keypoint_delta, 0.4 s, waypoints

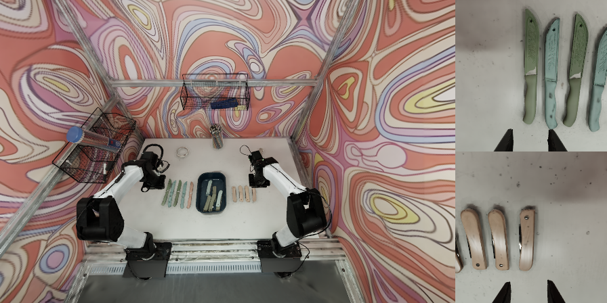R 152 789 410, 1 99 14, 100 -1 1, 30. L -370 788 403, 0 99 13, 100 -1 1, 28. Camera 896, -1 77 64, 100 1 0

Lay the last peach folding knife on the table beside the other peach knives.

R499501501493499497502501498 L500500500496500501505500501
